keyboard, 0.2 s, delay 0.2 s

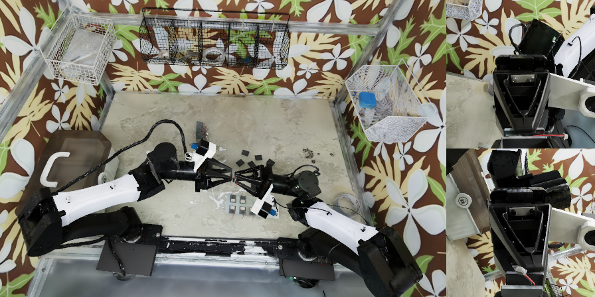R 54 653 301, -98 -16 9, 18 -95 25, 22. L 24 641 307, 100 5 -6, -4 -26 -96, 28. Camera 926, 1 85 52, 100 -2 0

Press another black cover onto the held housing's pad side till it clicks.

R> x13 L> d6 f1 x13
